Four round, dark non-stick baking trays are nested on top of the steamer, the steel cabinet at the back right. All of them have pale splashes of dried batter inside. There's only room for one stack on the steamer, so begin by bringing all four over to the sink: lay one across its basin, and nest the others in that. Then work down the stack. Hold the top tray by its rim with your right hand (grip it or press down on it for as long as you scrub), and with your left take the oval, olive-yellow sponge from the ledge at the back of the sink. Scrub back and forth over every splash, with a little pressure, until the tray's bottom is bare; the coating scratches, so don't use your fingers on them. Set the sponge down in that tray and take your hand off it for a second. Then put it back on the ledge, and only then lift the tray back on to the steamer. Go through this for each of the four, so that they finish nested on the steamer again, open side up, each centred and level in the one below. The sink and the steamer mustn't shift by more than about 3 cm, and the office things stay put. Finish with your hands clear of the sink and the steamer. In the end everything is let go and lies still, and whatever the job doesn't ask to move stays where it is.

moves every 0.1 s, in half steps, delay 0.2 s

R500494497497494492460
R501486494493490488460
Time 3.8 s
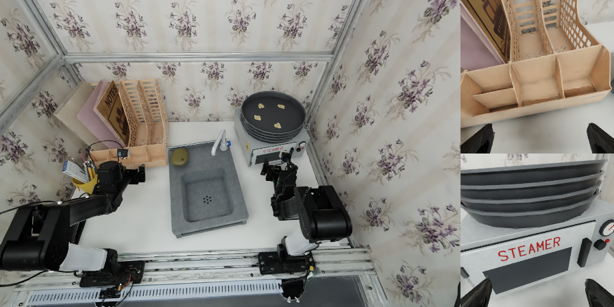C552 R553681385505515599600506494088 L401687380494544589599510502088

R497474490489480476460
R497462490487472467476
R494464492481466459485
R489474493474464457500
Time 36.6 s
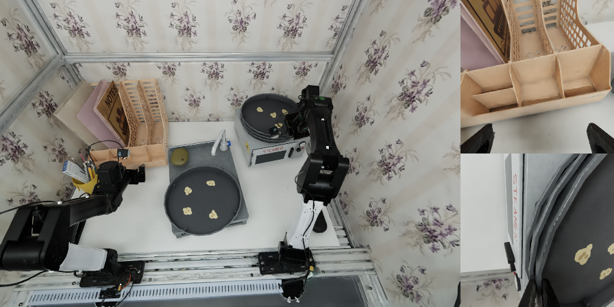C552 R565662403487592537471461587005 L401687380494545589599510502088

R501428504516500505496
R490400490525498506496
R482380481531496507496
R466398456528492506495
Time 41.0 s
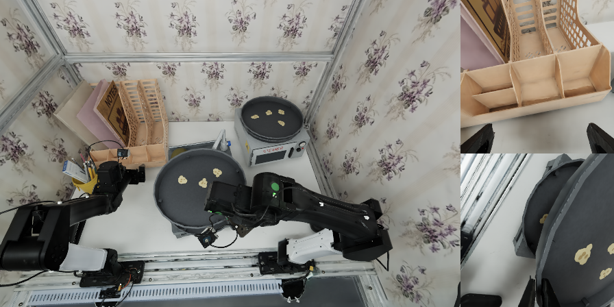C552 R502651306477593528439463570005 L401687380494545589599510502088

R472530509512514516495
R471530515513512520495
R468532520513510523495
R472524519514506522495
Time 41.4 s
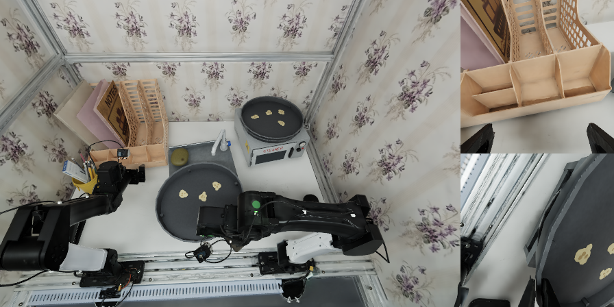C552 R501661302483594528440467573005 L401687380494545589599510502088

R474526522513506520495
R470520526512504526495
R472520526513504523495
R477512536512502521495
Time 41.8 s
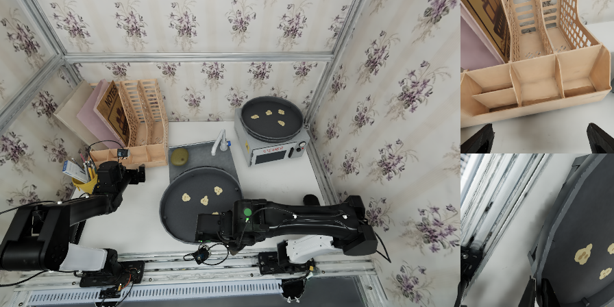C552 R501672303485595528442468575005 L401687380494545589599510502088

R475500542513502523495
R482500545512500519495
R484492535512496516495
R487488533511496514495
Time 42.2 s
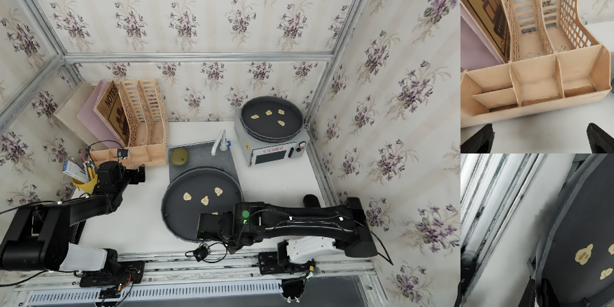C552 R500677307482594529446466577005 L401687380494545589599510502088

R491488530513494513495
R493488531511496511495
R493486531511494511495
R495486532513496510495
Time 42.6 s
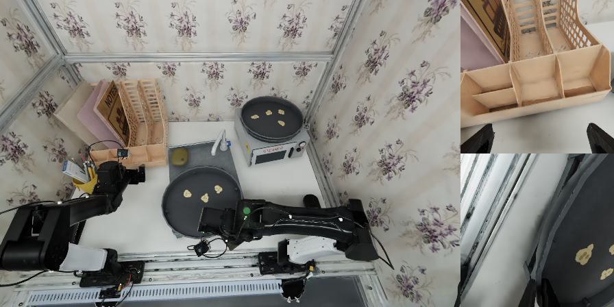C552 R500679309481594529446466577005 L401687380494545589599510502088

R495488532513496510495
R494486528513496510495
R493482523513494510495
R492482519513496510495
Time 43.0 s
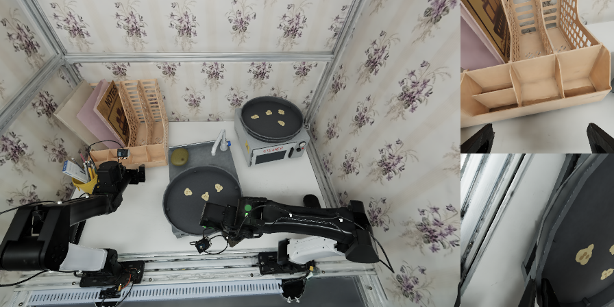C552 R500680311481594529446466577005 L401687380494545589599510502088

R492482519513496510495
R491480517513496510495
R491480517513496510495
R492480516512498509495
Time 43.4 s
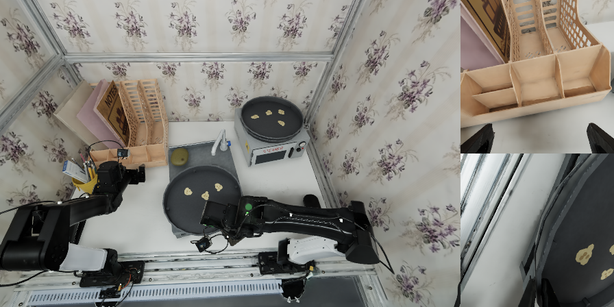C552 R500680311480594529446465576005 L401687380494545589599510502088

R491482515512500509495
R490486513508500507495
R492492509505502504495
R495494504
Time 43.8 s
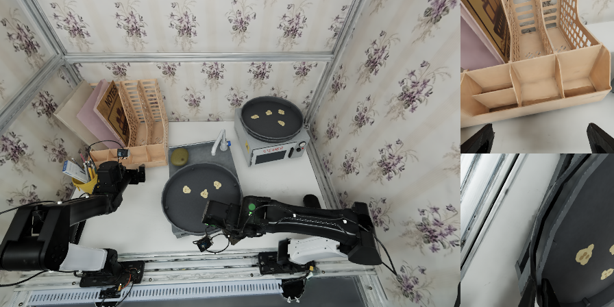C552 R500678313477592532445461574005 L401687380494545589599510502088

R497496502
hold
R497498500
R497498500
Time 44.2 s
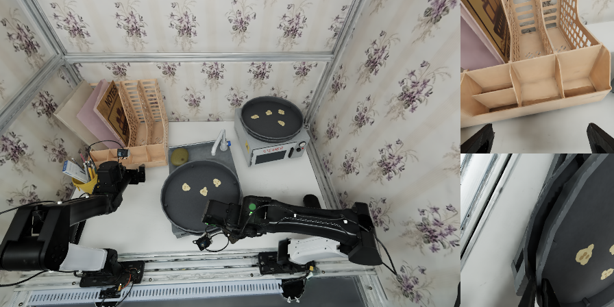C552 R500678314477591533446459574005 L401687380494545589599510502088

hold
R497498500
hold
R497498500
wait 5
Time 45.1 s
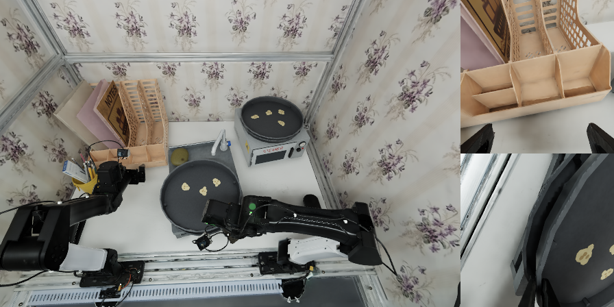C552 R499678314477592533446460574005 L401687380494545589599510502088

hold
R503508498495500496495
R508514497491500495495
R508522497491498495495
R506524495492498496495
R507526492495496496495
R507530492496494495495
R508534494495494494495
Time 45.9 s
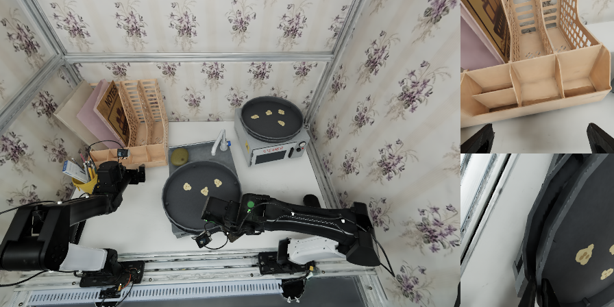C552 R499679314477592531448462576005 L401687380494545589599510502088

R508536494496496495495
R506530495496496495496
R507524492498494494496
R505518494499494496496
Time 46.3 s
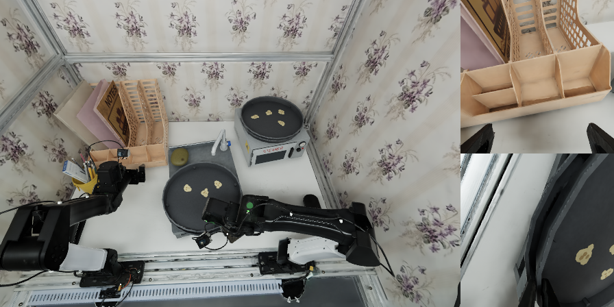C552 R499681314478593530447462576005 L401687380494545589599510502088

R508518494499496496496
R508518494498496494496
R508518494498496494496
R509516495498496494495
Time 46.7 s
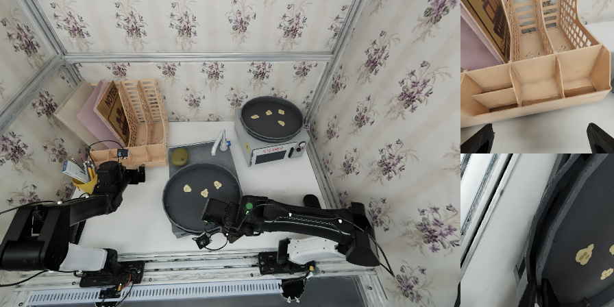C552 R499682314478593530447462576005 L401687380494545589599510502088

R508512494496496495496
R508510494
R507508492
R507506492
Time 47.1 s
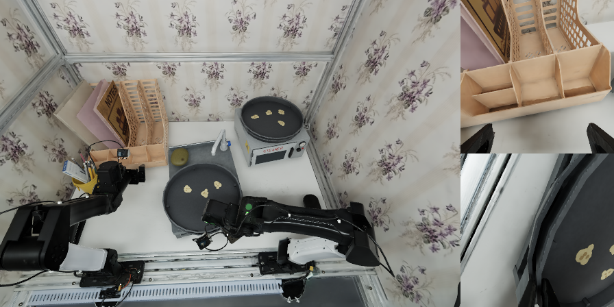C552 R500683315478592531446462575005 L401687380494545589599510502088

R505506494
R504504492
R504504492
R504504492
